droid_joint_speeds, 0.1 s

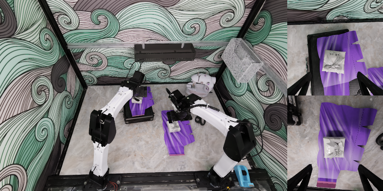R joints 30 100 82 -64 4 22, 309 -135 128, 18 2 -98, 14 -99 1, 91. L joints -25 119 112 -50 -12 -19, 493 113 180, 57 -3 -82, -5 -100 0, 92. Camera -116 75 884, 64 -1 -77, -2 -100 -1

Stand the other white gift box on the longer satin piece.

[-0.01, 0.01, -0.01, 0.01, 0.00, 0.00, 0.02, 0.00, 0.00, 0.00, 0.00, 0.00, 0.00, 0.01]
